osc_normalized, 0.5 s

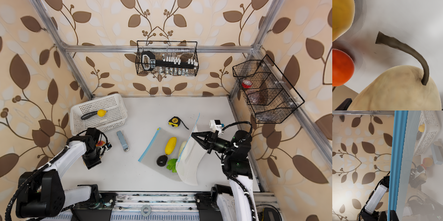R 208 -176 314, 44 90 -3, -1 -3 -100, 3. L 188 370 69, 2 36 -93, -75 -61 -25, 69. Camera -114 -57 882, 63 1 -78, 0 -100 -1

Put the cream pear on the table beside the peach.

[0.000, 0.000, 0.000, 0.000, 0.000, 0.000, 0.98, -0.004, 0.002, -0.098, -0.001, 0.006, 0.002, -0.37]
